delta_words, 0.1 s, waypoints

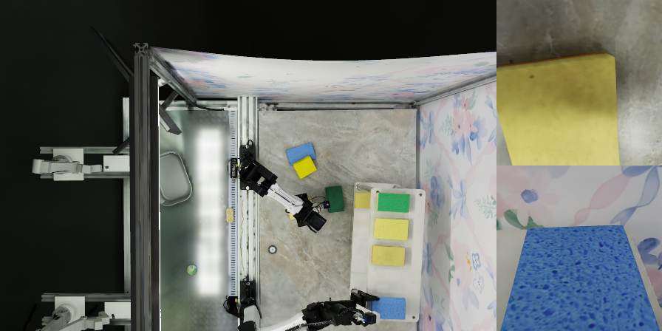R 466 1621 -555, 98 22 -5, -5 2 -100, 68. L 234 1938 -234, 12 99 -10, 22 -13 -97, 88. Camera 2005, 0 100 -2, 100 0 0

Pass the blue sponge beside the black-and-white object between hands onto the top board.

R down 10 tipaway 0 close 41 L right 20 down 10 away 10 tipaway 5 ccw 4 tipright 1 close 1
